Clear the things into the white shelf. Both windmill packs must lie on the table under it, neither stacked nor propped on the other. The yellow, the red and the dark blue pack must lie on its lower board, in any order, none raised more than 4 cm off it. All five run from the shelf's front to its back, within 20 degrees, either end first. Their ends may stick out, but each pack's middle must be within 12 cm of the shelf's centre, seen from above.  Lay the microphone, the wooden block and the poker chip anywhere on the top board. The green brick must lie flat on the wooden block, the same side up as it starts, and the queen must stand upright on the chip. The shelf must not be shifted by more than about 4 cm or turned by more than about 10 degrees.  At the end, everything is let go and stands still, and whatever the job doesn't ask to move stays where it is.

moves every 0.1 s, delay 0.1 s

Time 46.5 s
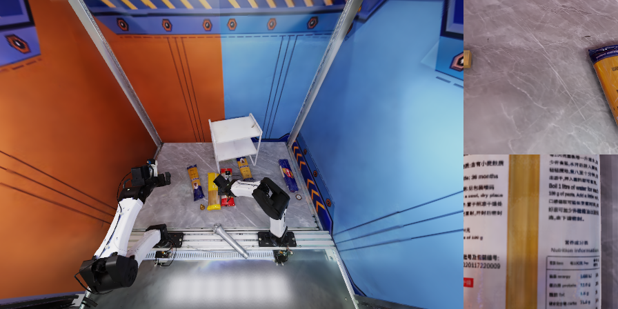C550 R493719359496585552600499509091 L400673356490567574599500514096

R520513491495495496500
R517513490494496496500
R514513489494498496500
R514513489494498496500
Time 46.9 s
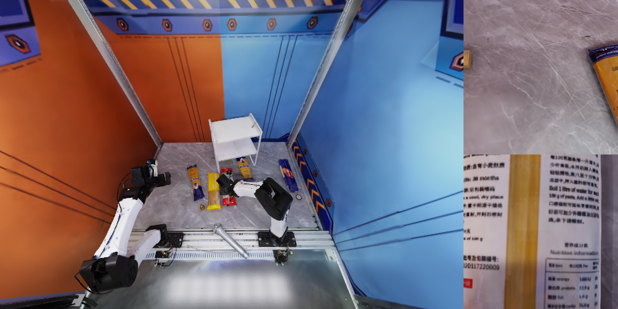C550 R495719360494585552599500512091 L400673356490567574599500514096

R514513489494499496500
R514513489494499496500
R513513489494499495500
R511512490495499495500
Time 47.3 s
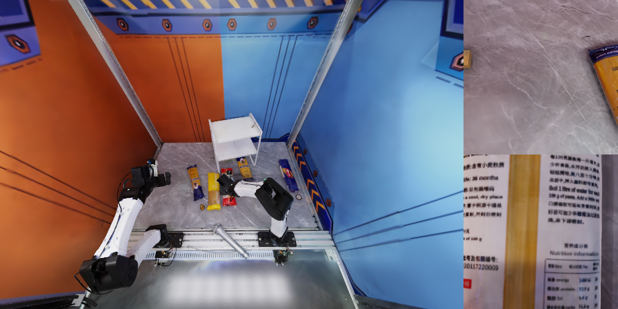C550 R495719360492585552599501513091 L400673356490567574599500514096

R510511490495499495500
R510511490495499495500
R510510491495500495500
R509509492496500496500
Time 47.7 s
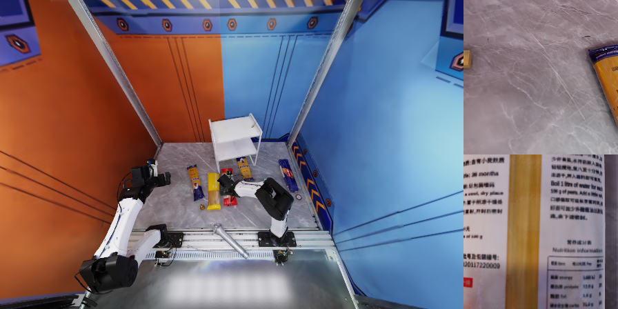C550 R496720359492586551599501514091 L400673356490567574599500514096

R507507494497500496500
R505506495498500497500
R503504498
R494497506502501502500
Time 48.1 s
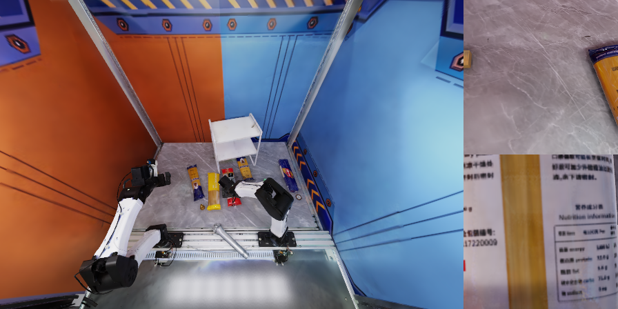C550 R500723356497589546599496514091 L400673356490567574599500514096

R493496507503501503500
R493496507503501503500
R493496507503501503500
R493496507503501503500
R493496507503501503500
R493496507503501503500
R493496507503501503500
R494489504508500504500
R495481500514499504500
R499481493525497506500
R499479489534495508505
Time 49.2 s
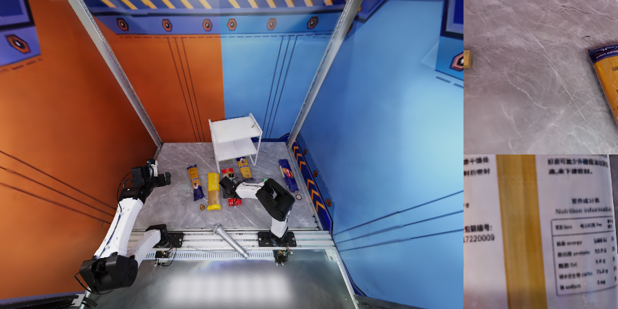C550 R501723354497586550599495514091 L400673356490567574599500514096

R495482491536495510500
R491485498534495510500
R487491505525497510500
R487496506517497508500
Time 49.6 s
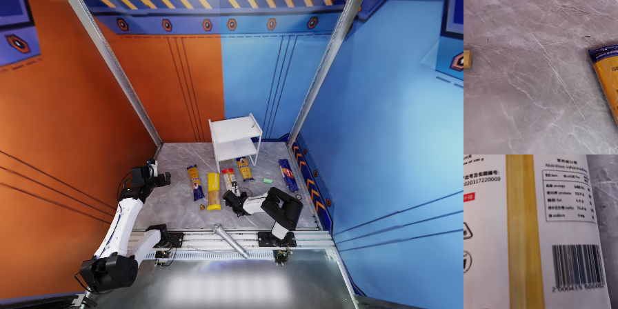C550 R504722349491568573598494518096 L400673356490567574599500514096

R487499506510498506500
R489503503505497504500
R491502500503497503500
R493502498501497502500
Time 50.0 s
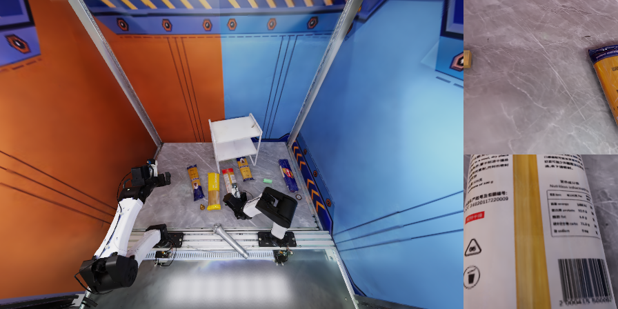C550 R503722351489559580599496516096 L400673356490567574599500514096

R494502497500497501500
R494503496499497500500
R495503496499497500500
R494503496499497500500
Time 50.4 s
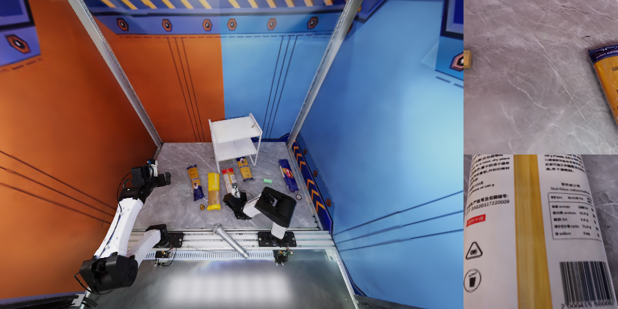C550 R503722351489558580599497516096 L400673356490567574599500514096

R495503496499497500500
R495503496499497500500
R495503496499497500500
R495503496499497500500
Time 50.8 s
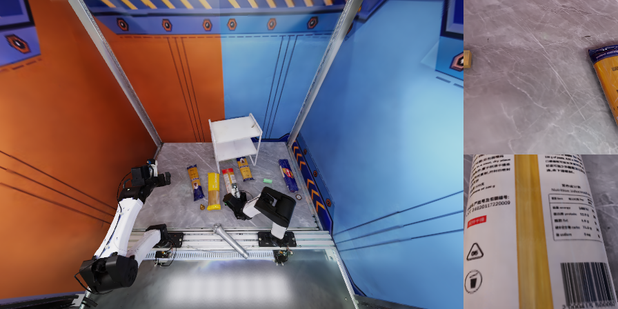C550 R502722352489558581599497516096 L400673356490567574599500514096

R496503496498497500500
R497502496498497500500
R497502496498497500500
R497502497498497500500
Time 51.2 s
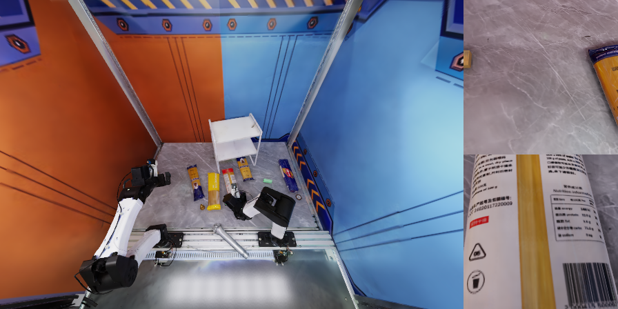C550 R502722352489557581599496516096 L400673356490567574599500514096

R497501497
R497501497
R498501497
R499501498
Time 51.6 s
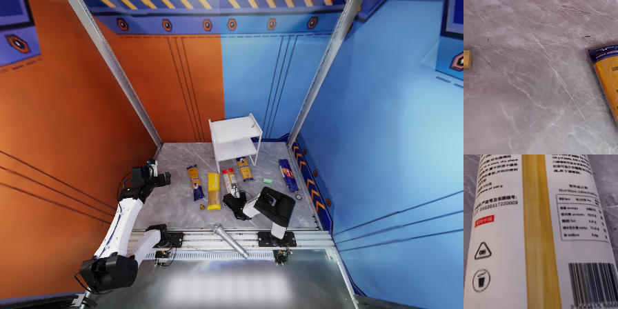C550 R502722351487558581598497518096 L400673356490567574599500514096

R499501498
R499501498
R500501498
R500501498
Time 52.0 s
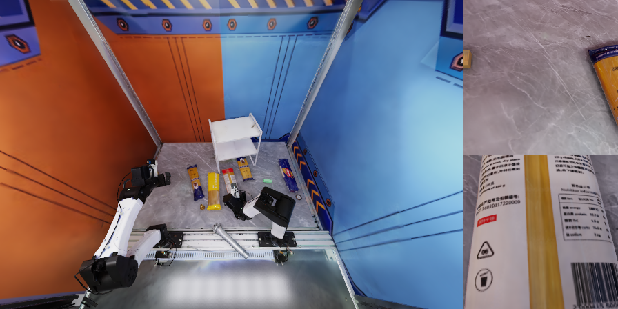C550 R501722351487558581598497518096 L400673356490567574599500514096

R500501498
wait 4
R500501498500500500460
R500501498500500500460
R503501499500501499460
R504500501500502500460
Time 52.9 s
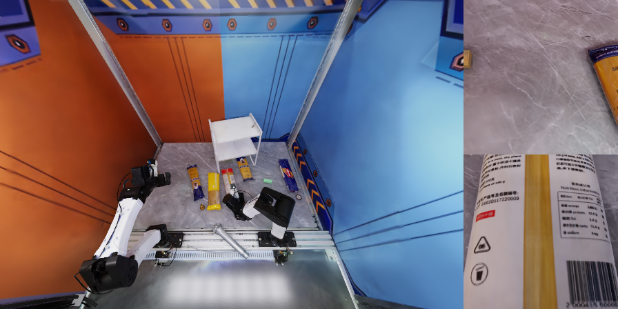C550 R500722351485558580598498520078 L400673356490567574599500514096

R504500501500502500460
R504501501500502500460
R504501501
R504501501
R501487505503503502490
R498474509506504505490
R495459512509505508490
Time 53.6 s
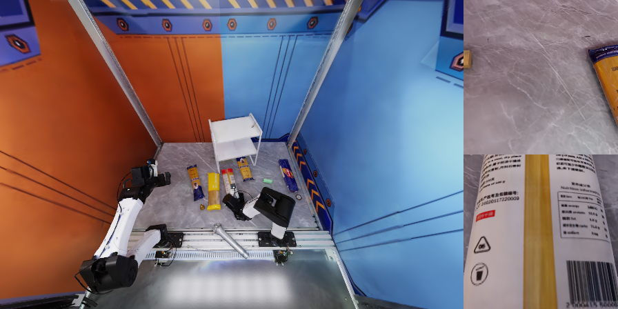C550 R500722350485558580598497520077 L400673356490567574599500514096

R492444517512506511490
R494433516513507512490
R495422516515508514490
R503417511515509515490
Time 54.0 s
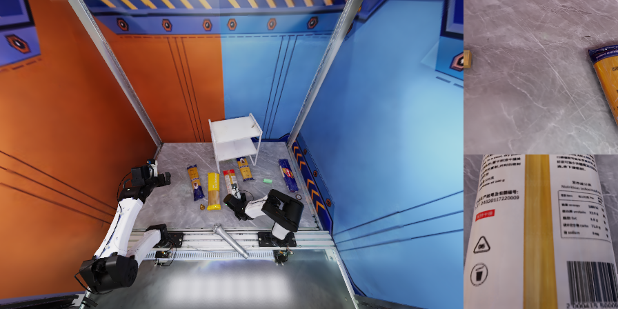C550 R505720347489563577597492521077 L400673356490567574599500514096

R508414507516511516490
R512409499517508517490
R517410492516506515490
R518408494515503514490
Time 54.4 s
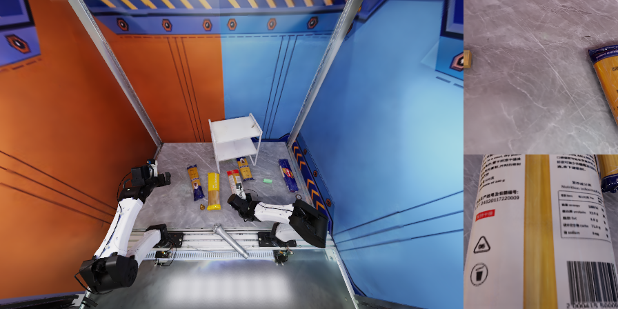C550 R512708341490565575597491521077 L400673356490567574599500514096

R517407498514501513490
R512408512514501512490
R506405524514500513490
R499411535515500514490
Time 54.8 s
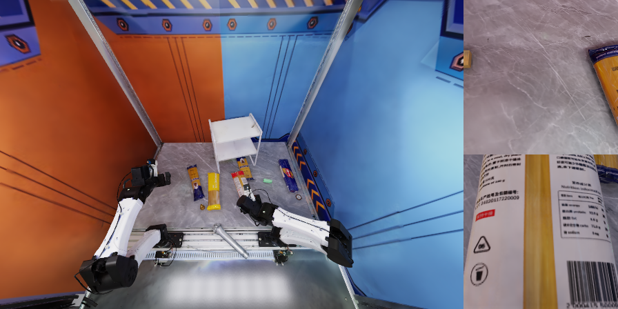C550 R522697333488570571596489527077 L400673356490567574599500514096

R495418538516500514490
R487428534519499515490
R481432531521499516490
R478433531523501518490
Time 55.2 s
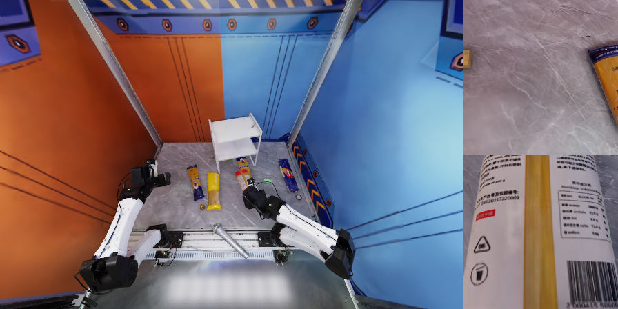C550 R528692335491575565595487529077 L400673356490567574599500514096

R477431532524503519490
R477429534526504520490
R477428536526505521490
R478431535526505521490
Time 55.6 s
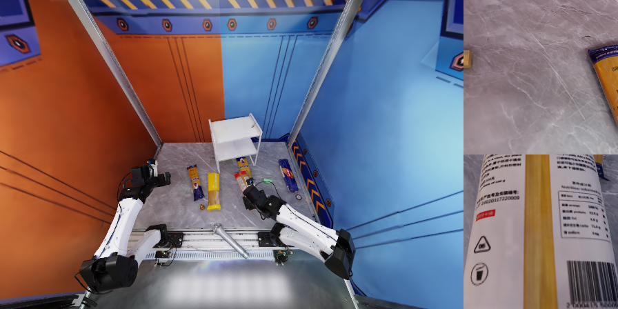C550 R527691334489577563594487532077 L400673356490567574599500514096

R480438532524505519490
R483450529521505516490
R485463524517504513490
R486474519513503511490
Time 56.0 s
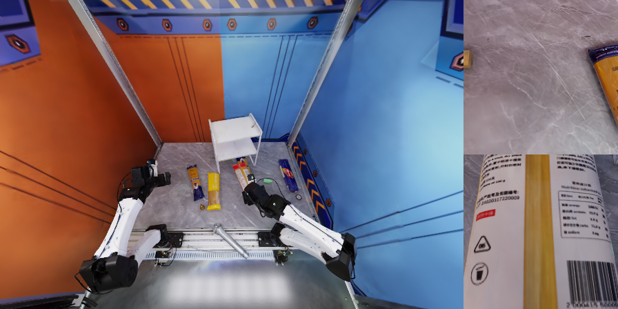C550 R525681339485567573595491528077 L400673356490567574599500514096

R487480514510501510490
R488483511508500509490
R489486509506500508490
R491489507505500506490
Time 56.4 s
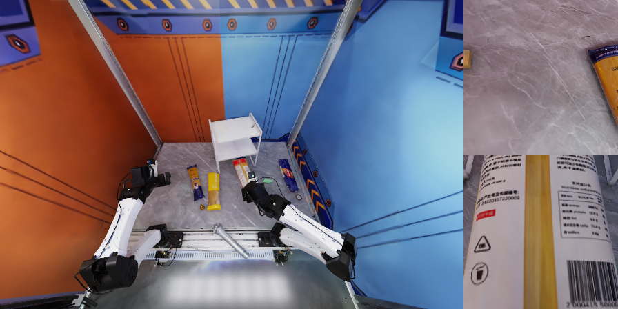C550 R524678341484562577596493526077 L400673356490567574599500514096

R492492505504500505490
R494494504502500504490
R496497502
R498500500
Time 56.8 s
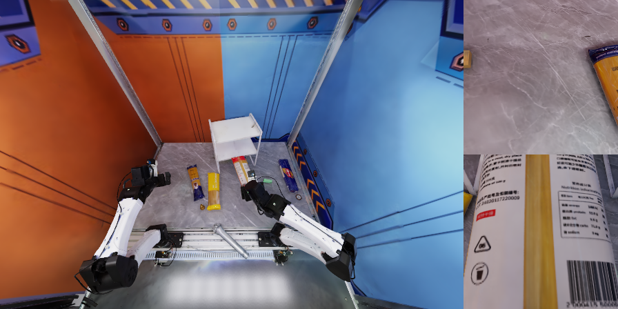C550 R522675343481558579597496526077 L400673356490567574599500514096

hold
R499501499
R499502499
hold
R499502499
R499502499
hold
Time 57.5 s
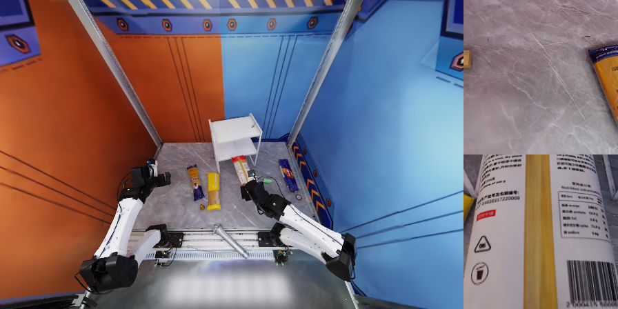C550 R522675343481558579597497525077 L400673356490567574599500514096

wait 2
R500490510501498501490
R501480520503498502490
R503467540506497503490
R500456554510495504490
R495457563512491504490
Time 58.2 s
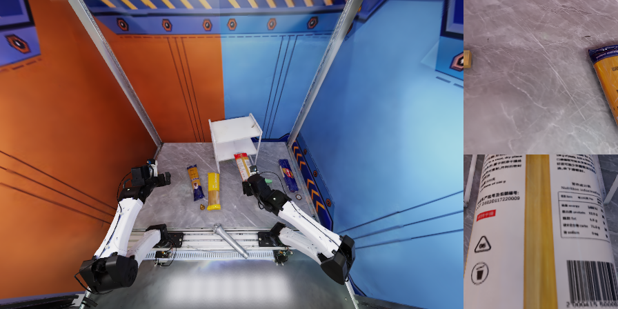C550 R525672351484559579598498521077 L400673356490567574599500514096

R489461566513488503490
R486470564513486502490
R487475564513486502490
R494485562512489502490
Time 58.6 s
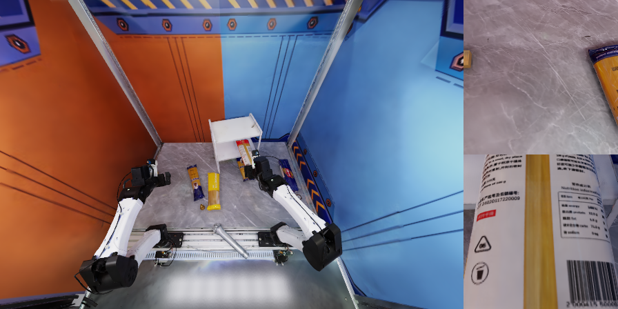C550 R528666372482554582597498522077 L400673356490567574599500514096

R501491561511493503490
R503498556510496503490
R503502552510497503490
R498506539508496502490
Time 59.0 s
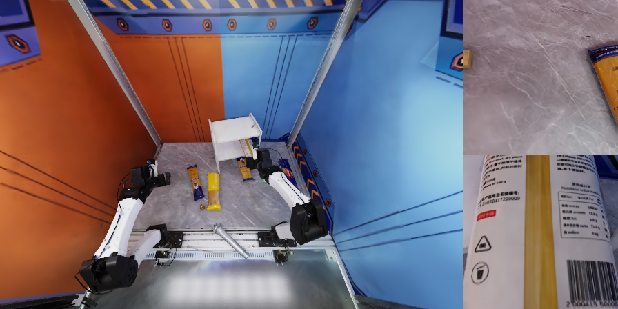C550 R532672389484554583598498521077 L400673356490567574599500514096

R493507529506495502490
R490505518505494502490
R490504513504494501490
R491496510505495502490
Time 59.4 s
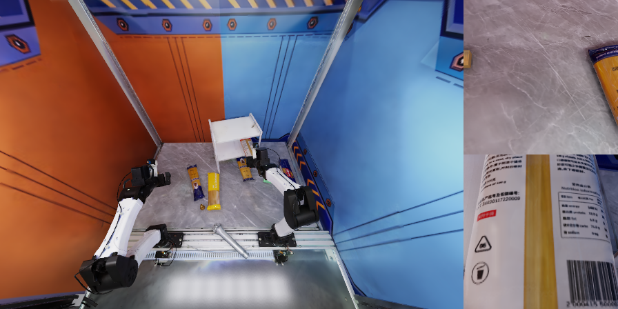C550 R533681397485556581598497520077 L400673356490567574599500514096

R492493507504495502490
R492493504504495502490
R493493503503495502490
R493493503503495502490
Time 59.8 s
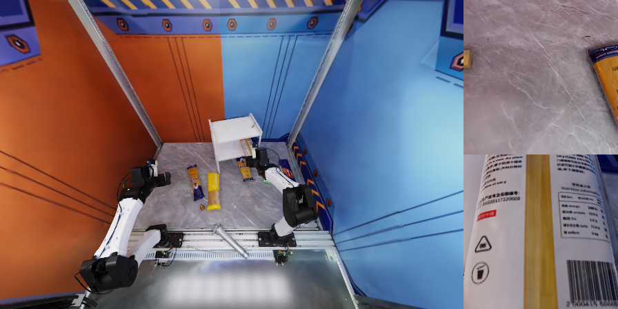C550 R533682398485555582598497520077 L400673356490567574599500514096

R493493503503495502490
R493493503503496501490
R494493503503496501490
R496493502503498501490
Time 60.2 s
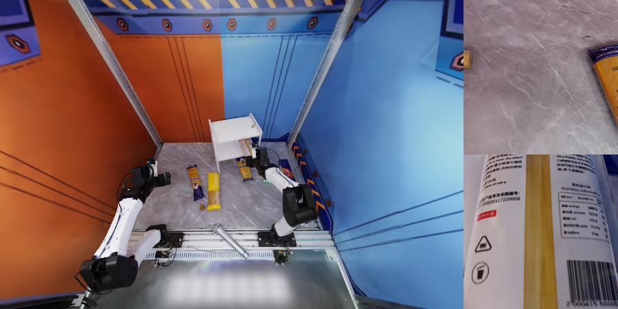C550 R532682398482555582597498523077 L400673356490567574599500514096

R497494502
R499496502
R500497501
hold
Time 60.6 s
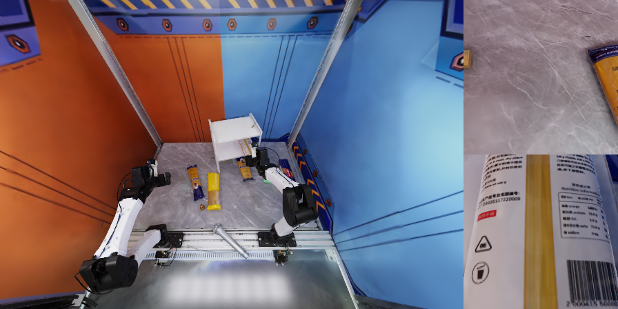C550 R531680399480553583597498525077 L400673356490567574599500514096

hold
hold
R500499500500500499514 L500500500500500500494
R500499500500500499511 L500500500500500500494
R500499500500500500509
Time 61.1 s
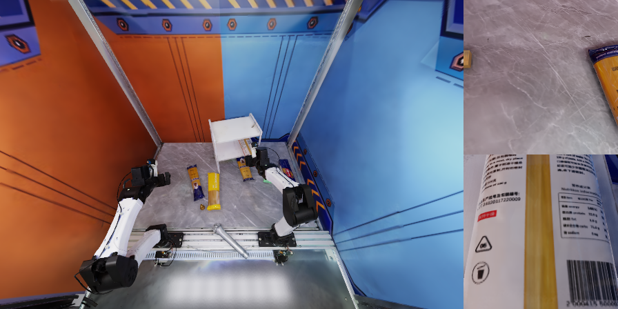C550 R531678400479550584597498525083 L400673356490567574599500514093

R503515492494500498500
R505538483486501496500
R505545482483500496500
R507536475484500496500 L507504498
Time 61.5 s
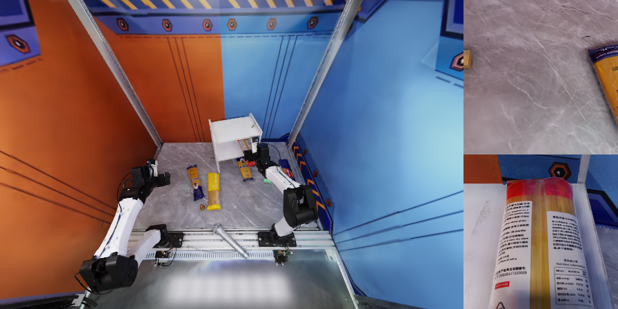C550 R530670403478540589597498525088 L400673356490567574599500514091

R508523470485500497500 L514508495500499500500
R510500460488500497500 L525515490500497500500
R512480454492500498500 L531519486501494500500
R515477452493501498500 L534522484502491500500
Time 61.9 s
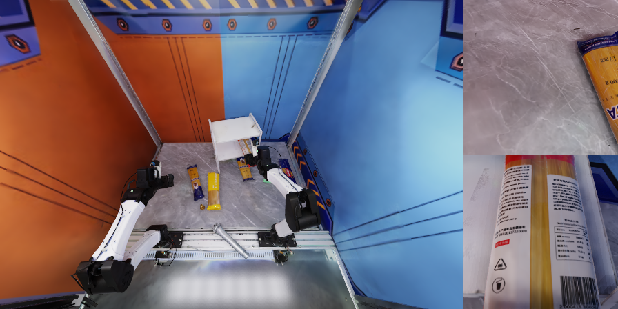C550 R532670397479546586597498525088 L407676354492567574599501510091

R518486452491501498500 L533522484502487500500
R526508456487501497500 L532523484503484500500
R534523458485501497500 L530523484503482500500
R546538457484502497500 L530526482504480501500
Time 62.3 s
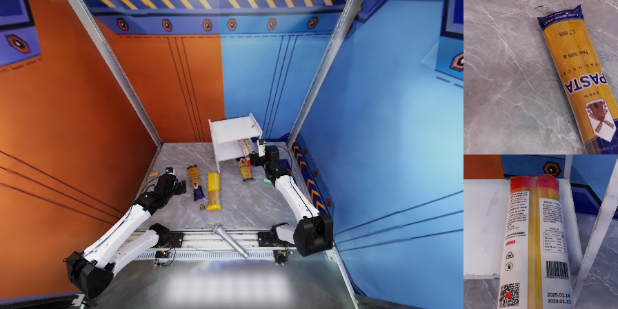C550 R538657385480541589597497523088 L424682349492567574600501509091

R552546456485502498500 L531529481503479501500
R556554458486502499500 L531530480504479502500
R555558462487501499500 L530526480505479501500
R552561466488500500500 L527516485508481499500
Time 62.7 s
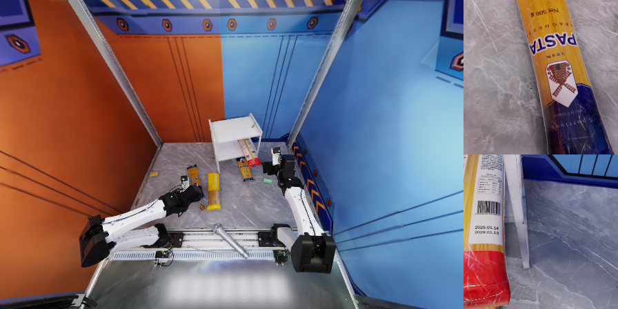C550 R559666374490547587599496514088 L440695342483569571598506518091

R548560470489499501500 L525507489509482497500
R547556472492499502500 L516503493508485498500
R547551475494498502500 L509502494507488500500
R546551477495498502500 L499498497505492502500
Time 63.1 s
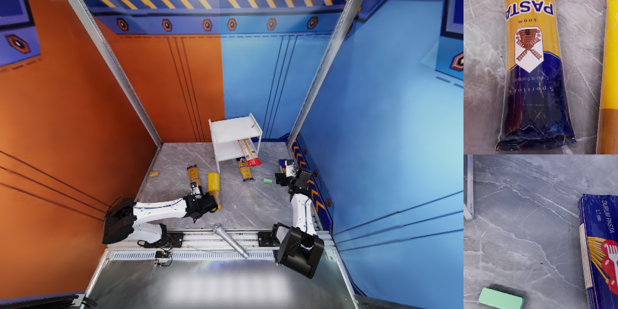C550 R580683365498555584600496504088 L452701338477566571596502529091

R544550479495498503500 L494495498504494503500
R534543482497497503500 L491494500504496504500
R527536486498496503500 L491494501503497505500
R515527490499495503500 L491495501503498506500
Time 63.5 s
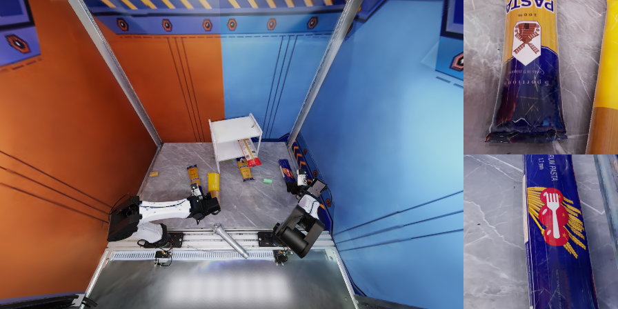C550 R599697358504558581600496498088 L453701338476566571594498534091

R509522492499495503500 L491495500502499507500
R499515494498495504500 L492496500502499506500
R493511496498496505500 L495497500501500504500
R490509497498497506500 L497498500
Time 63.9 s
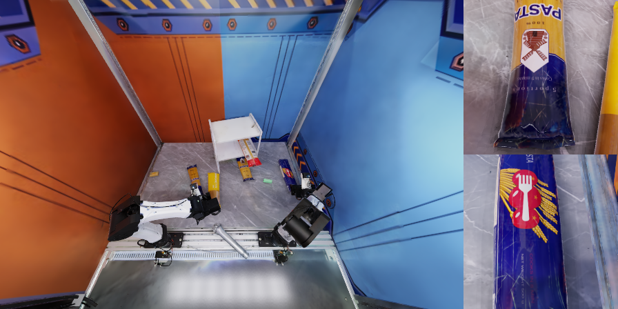C550 R605701357504558581600493499088 L451700338472563572593501536091

R489509496498497507500
R489510496497497508500
R488511495497498508500
R490511495496499508500
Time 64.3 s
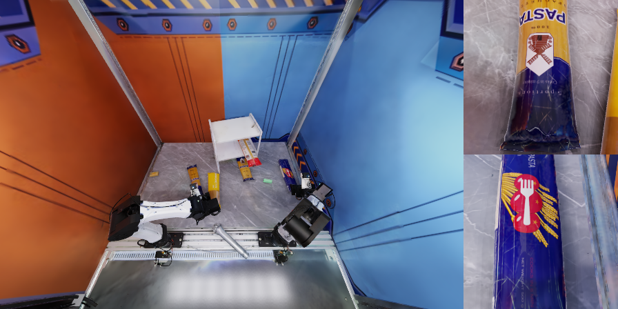C550 R605701357503557582600493501088 L451700338471562572593502536091

R492509495497499506500
R494507496497500505500
R496505497498500503500
R498502498
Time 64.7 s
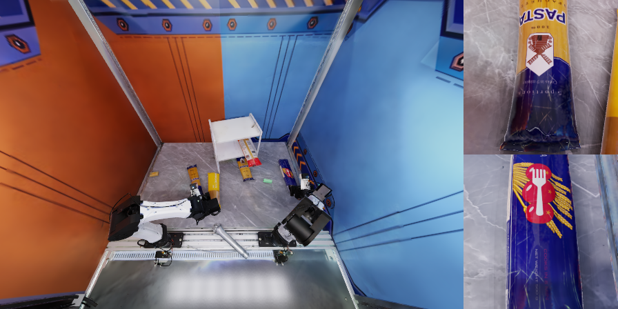C550 R603703356499559581600498502088 L451700338471562572593502536091

hold
hold
hold
hold
